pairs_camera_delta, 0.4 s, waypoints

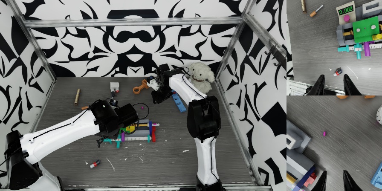R 75 29 945, -25 47 84, 78 -41 47, 27. L -167 145 729, -31 23 92, 92 30 23, 29. Camera 861, 0 -64 -77

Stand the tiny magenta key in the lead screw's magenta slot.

R: position x=-47 y=+12 z=+35 rotation rx=+0.5 ry=+7.6 rz=-0.6 | L: position x=-24 y=-1 z=-26 rotation rx=-6.0 ry=+10.0 rz=-2.0 grip=+1
